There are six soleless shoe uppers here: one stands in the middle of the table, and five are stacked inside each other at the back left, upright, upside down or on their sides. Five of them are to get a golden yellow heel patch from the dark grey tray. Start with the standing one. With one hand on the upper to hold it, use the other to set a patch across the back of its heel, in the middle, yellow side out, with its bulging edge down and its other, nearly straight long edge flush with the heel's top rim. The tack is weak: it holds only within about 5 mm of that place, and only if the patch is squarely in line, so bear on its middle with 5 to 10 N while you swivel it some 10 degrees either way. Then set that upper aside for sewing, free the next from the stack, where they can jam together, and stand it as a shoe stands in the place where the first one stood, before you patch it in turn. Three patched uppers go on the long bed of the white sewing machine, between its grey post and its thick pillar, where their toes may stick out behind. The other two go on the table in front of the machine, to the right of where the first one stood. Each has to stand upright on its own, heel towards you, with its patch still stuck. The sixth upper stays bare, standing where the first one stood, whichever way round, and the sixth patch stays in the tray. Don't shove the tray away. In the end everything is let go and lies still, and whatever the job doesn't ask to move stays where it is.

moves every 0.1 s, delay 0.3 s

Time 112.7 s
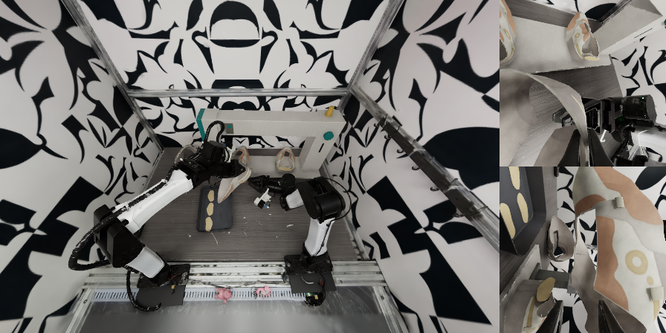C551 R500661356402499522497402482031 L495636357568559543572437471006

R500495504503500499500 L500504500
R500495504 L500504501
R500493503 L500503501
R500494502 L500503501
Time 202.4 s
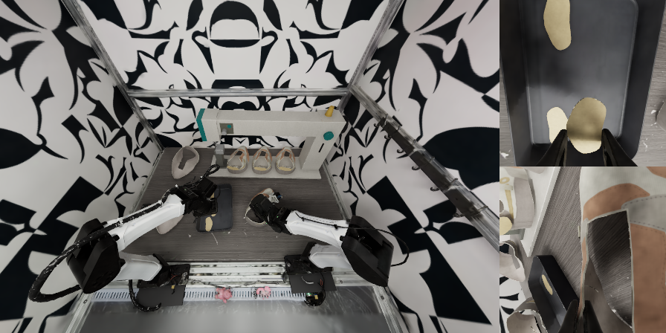C551 R507681335467571562549569447005 L457680327513595527598483513032

R501494519480499512496 L534465499530481480500
R496495514487498509496 L534466500528481476500
R491494506493496507496 L535465501527481473500
R489494500497495505496 L534467502524481469500
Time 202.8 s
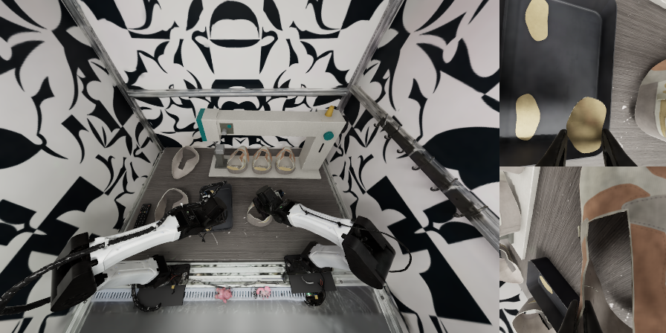C551 R510681338463579550544562435005 L468677320518584551594470516032

R490494501499496505496 L534467502521483467500
R491493503500497504496 L534471503517484465500
R491493504501498504496 L534473503514486465500
R492494504501498503496 L534474503512488463500
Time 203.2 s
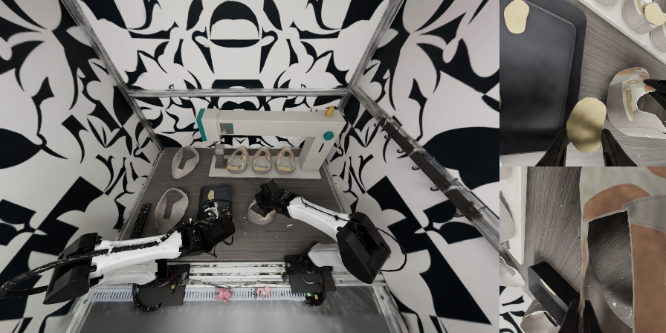C551 R511681340461581543541557429005 L478673315525567569585450518032

R495495504502499502496 L533475504511489462500
R497496504 L531475504510490462500
R498497504 L531474503509491461500
R498497504 L531472502509491460500
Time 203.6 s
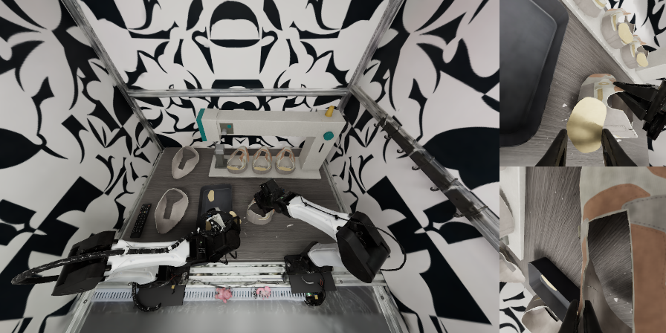C551 R509680340458581541541557429005 L487672313533552579567428519032

R499497503 L529472502508492461500
R499498502 L522472503507493468500
L516475502506495475500
L512478502504496480500
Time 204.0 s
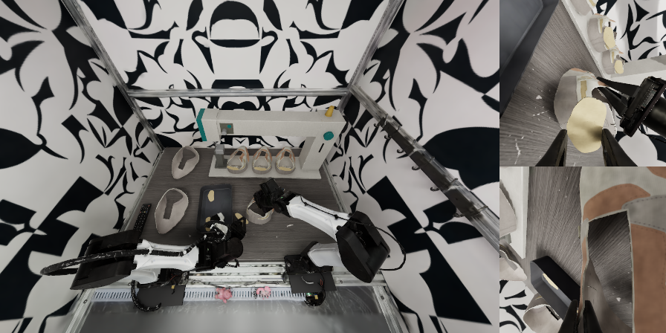C551 R509680340457580542541558430005 L495673313539537584544412518032

L510485500503497485500
L509489500503498488500
L509491499503498489500
L509491499503499490500
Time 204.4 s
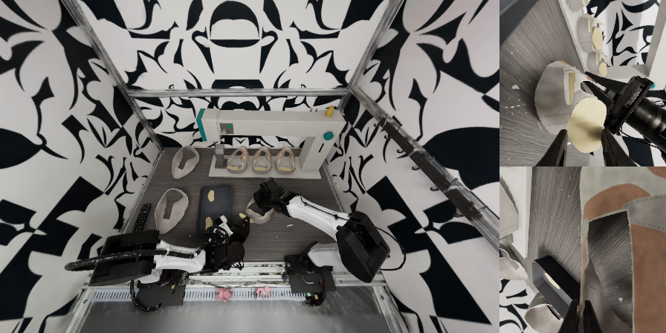C551 R509679341457580542541559430005 L499672313541527587526405517032

L508491499502499490500
L507488499502499491500
L505487500502499492500
L505486500502499493500
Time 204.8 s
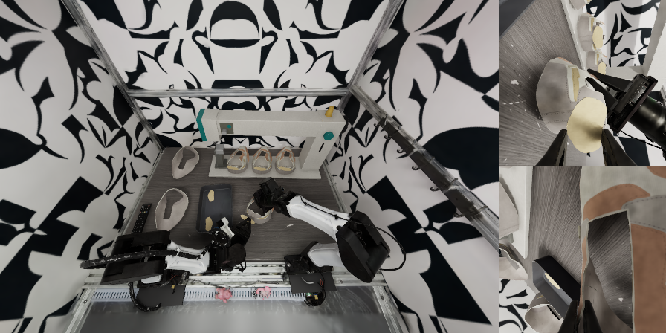C551 R509679341457580542541559430005 L500674312541524588522404516032

L504486500502500493500
L504487500501500494500
L504488500501500494500
L504489500501500495500
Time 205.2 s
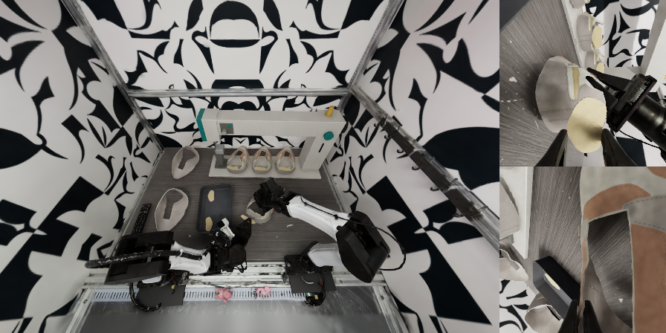C551 R509679341457580543541559430005 L501674312541523588520403516032

L503490500501500496500
L503492500
L502493500
L502495500
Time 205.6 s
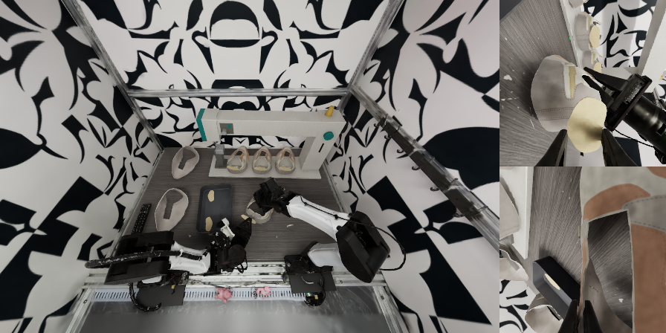C551 R509679341457580543541559430005 L501673312542521588517403515032

L502495501
L502495501
L501496500
L500497500
hold
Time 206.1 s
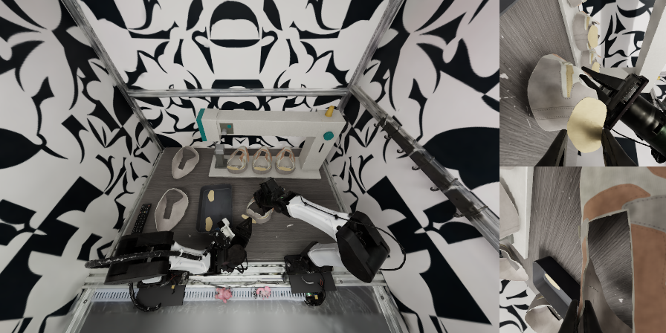C551 R509679341457580543541559430005 L502672312542520588515402515032

hold
hold
hold
L503503503500501500500
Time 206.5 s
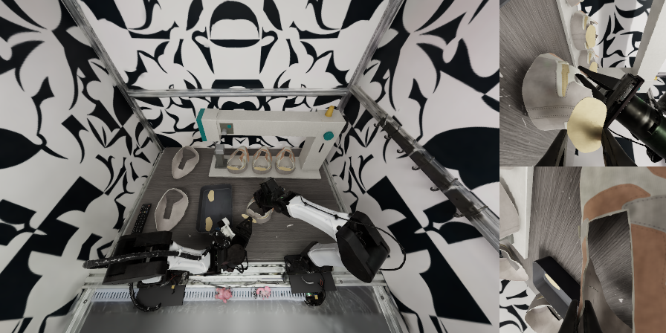C551 R509679341457580543541559430005 L502671312542519588514402515032

L505505505499502499500
L507506507499502498500
L507507505499502499500
L507510506498503499500
L508511506498503500500
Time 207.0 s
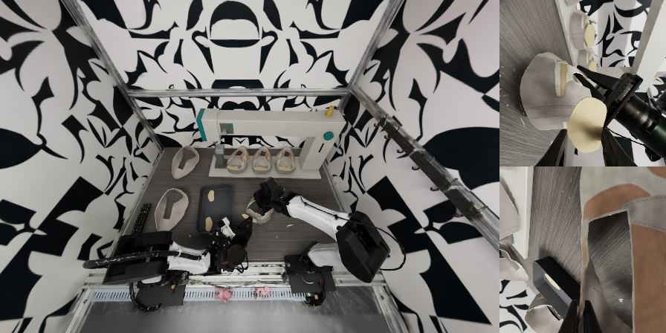C551 R509679341457580543541559430005 L502670312543519588513402514032

L509512507498504499500
L509512506498504499500
L507511504498503500500
L505509502
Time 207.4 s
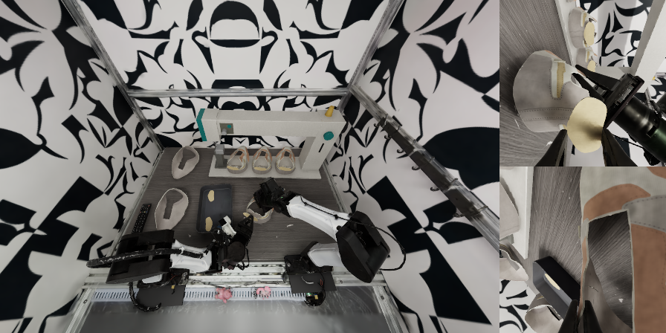C551 R509679341457580543541559430005 L504670314544518588511402515032

L504508501
L503510501
L503510501
L502508501
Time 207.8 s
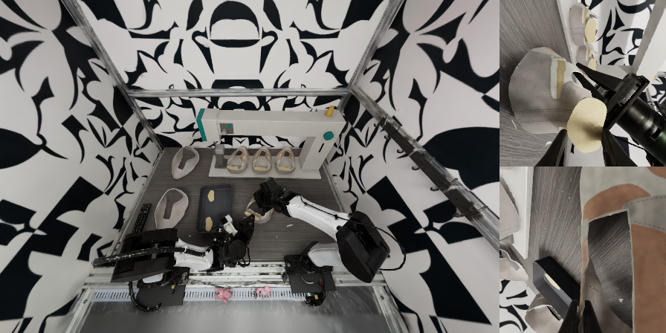C551 R509679341457580543541559430005 L505671315546518587510402515032

L501504501
hold
hold
hold
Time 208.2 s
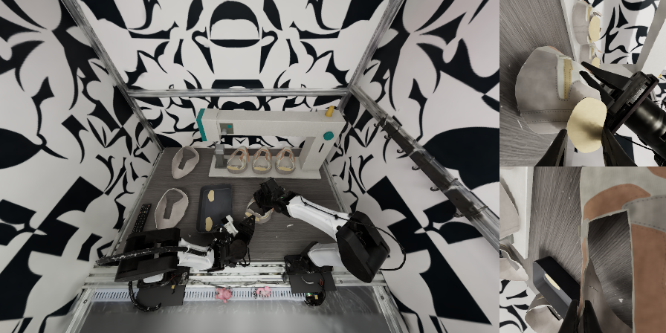C551 R509679341457580543541559430005 L506673315546520586512402516032

hold
hold
L500501503
L500501506501499499500
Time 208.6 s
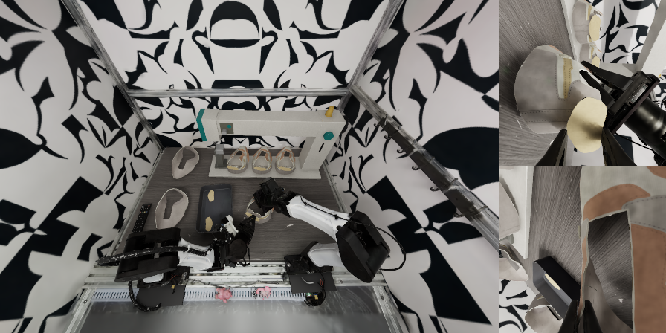C551 R509679341457580543541559430005 L506673315547520586512402516032

L500501508
L501501507502500499500
L501501508502501500500
L500502509503501501500
